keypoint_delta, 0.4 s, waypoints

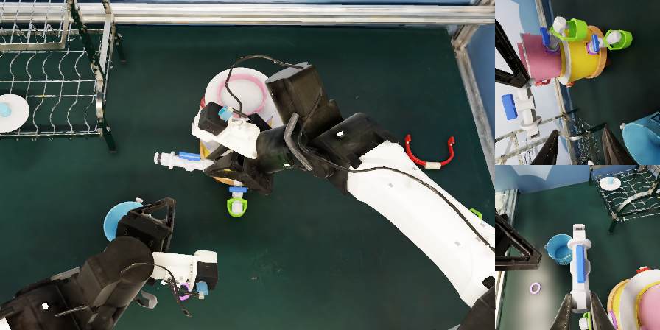R -19 640 305, -80 60 6, 12 6 99, 18. L -91 679 237, 34 47 82, -19 88 -42, 43. Camera 866, 4 90 43, 100 -5 0

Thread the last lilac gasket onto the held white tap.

R500499500502501513499500487 L527518508468573385483616441
